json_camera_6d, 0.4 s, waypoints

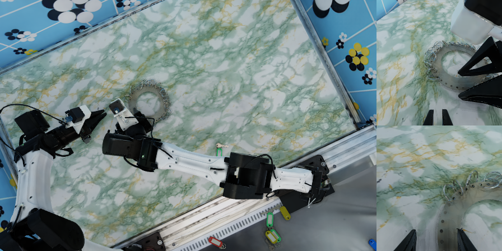R -195 -35 784, -36 -59 72, 87 -50 2, 40. L -276 -36 748, 74 -52 43, 60 80 -6, 8. Camera 815, 0 -4 -100
{"right": {"position": [-0.195, -0.035, 0.784], "rotation": [-0.343, -0.633, -0.694, 0.868, -0.497, 0.024], "gripper": 0.040}, "left": {"position": [-0.276, -0.036, 0.748], "rotation": [0.311, -0.307, -0.899, 0.600, 0.797, -0.065], "gripper": 0.008}}

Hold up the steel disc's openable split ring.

{"right": {"position": [-0.189, -0.043, 0.791], "rotation": [-0.319, -0.629, -0.709, 0.888, -0.459, 0.007], "gripper": 0.040}, "left": {"position": [-0.277, -0.036, 0.749], "rotation": [0.317, -0.310, -0.896, 0.601, 0.797, -0.064], "gripper": 0.008}}
